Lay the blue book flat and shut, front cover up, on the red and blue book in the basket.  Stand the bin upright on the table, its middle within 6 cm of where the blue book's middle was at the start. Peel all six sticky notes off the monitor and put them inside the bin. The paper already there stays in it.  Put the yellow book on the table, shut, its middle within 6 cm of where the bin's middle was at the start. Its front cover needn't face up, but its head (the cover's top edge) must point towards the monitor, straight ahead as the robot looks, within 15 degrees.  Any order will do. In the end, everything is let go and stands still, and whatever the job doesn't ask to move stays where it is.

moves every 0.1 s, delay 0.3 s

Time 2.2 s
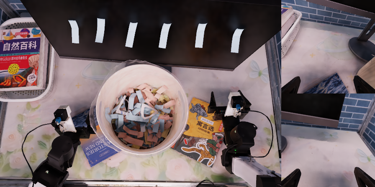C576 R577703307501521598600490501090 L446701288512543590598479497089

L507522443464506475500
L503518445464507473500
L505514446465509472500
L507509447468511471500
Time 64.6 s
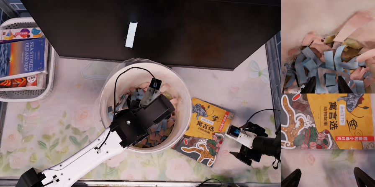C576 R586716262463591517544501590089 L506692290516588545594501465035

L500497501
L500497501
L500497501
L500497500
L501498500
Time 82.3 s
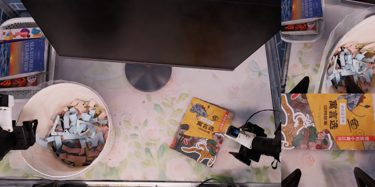C576 R585718262463591517544501590089 L415663274504584555600494502059

R483509522504496498500 L504454489516500499500
R478504527503491499500 L506457488517501499500
R474502531502485500500 L507466491514503499500
R472500533502483500500 L506474495511503498500
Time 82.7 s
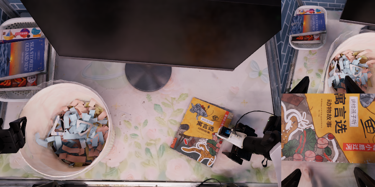C576 R581727262462591515542503591089 L414648273500575566600496504059

R470498532503483500500 L507482499507504498500
R467498528502483501500 L507488502505504498500
R464498524502485501500 L506493502503503499500
R462499520501486501500 L505493502503503499500
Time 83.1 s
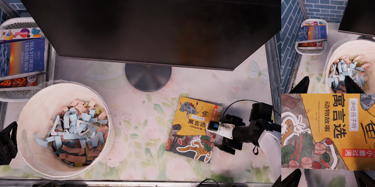C576 R573728270461592508526502597089 L414638269499565576600496505059

R460499515501488501500 L504494502503502499500
R459499514501490501500 L504494502503502499500
R458500511501493501500 L503494502502502499500
R458500510501495502500 L502494502
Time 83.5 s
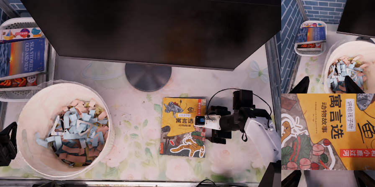C576 R562728277460592502507501600089 L415637269500564577600495504059

R457500508 L501495502
R457499508501500502500
R455499506 L499502502
R455499506501504502500 L499502501
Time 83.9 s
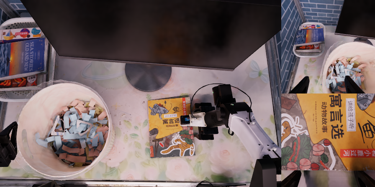C576 R550728279461592497496501600089 L416636269502563578600494502059

R457499505501506502500
R458499505501508502500
R465498506502509501500
R470498507502509501500
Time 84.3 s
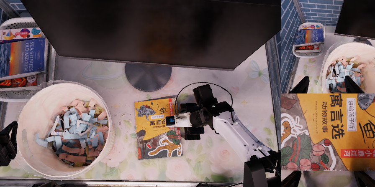C576 R537729279461592496493502600089 L416636269503563578600493501059

R480498509502508501500
R488498511503506502500
R493498511503504502500
R494499511503503502500
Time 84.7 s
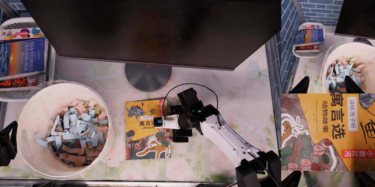C576 R527729277461592496498504600089 L416636269503563578600493501059

R494499510503502502500
R494499510504502502500
R494498509503501501500
R495498507503500501500
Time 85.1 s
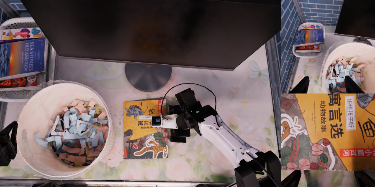C576 R526729277461592497501504600089 L416636269503563578600494501059

R497498504
R498499501
R500500500
hold
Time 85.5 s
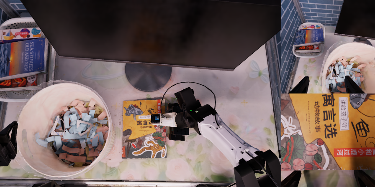C576 R525728280460592500503501600089 L416636269503563578600493501059

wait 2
R507496499
R514493499
R525481499
R535469498
R539456496
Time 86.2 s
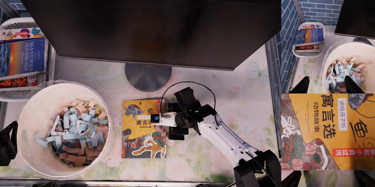C576 R525728280460592501503501600089 L416636269503563578600493501059

R537450493
R532456487497497501500
R528463483495496500500
R521474480494496500500
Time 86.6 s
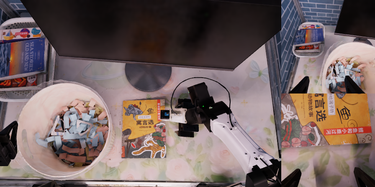C576 R534720284460592505505497600089 L416636269503563578600493502059

R516479481494496500500
R510486482495497501500
R506490485496498501500
R503493487497498501500
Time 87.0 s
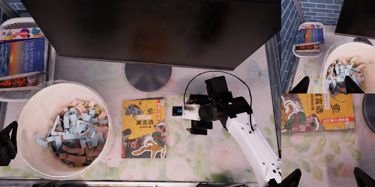C576 R542709284461592505505497600089 L416636269503563578600494502059

R502493489
R502493491
R502493492
R502494493
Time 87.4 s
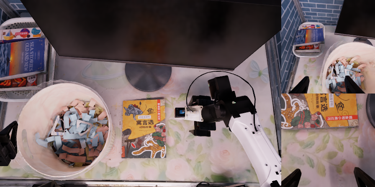C576 R544708282461592502503499600089 L416636269503563578600494502059

R501496495
R500498497
hold
hold
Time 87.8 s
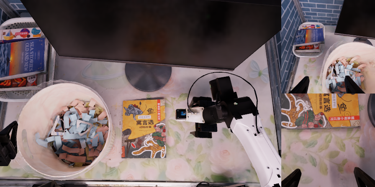C576 R544707280460592501502500600089 L416636269503563578600494502059

hold
hold
hold
hold
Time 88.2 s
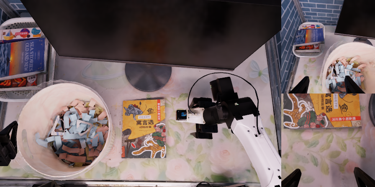C576 R544706280460592500502501600089 L416636269503563578600494502059

hold
hold
hold
hold
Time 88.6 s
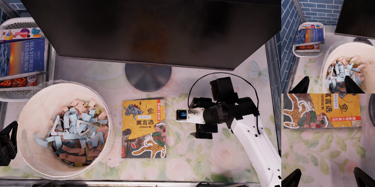C576 R544706280460592500502501600089 L416636269503563578600494502059

hold
hold
hold
hold
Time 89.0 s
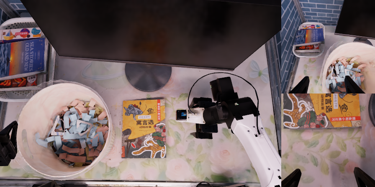C576 R544706280460592500502501600089 L416636269503563578600494502059

done
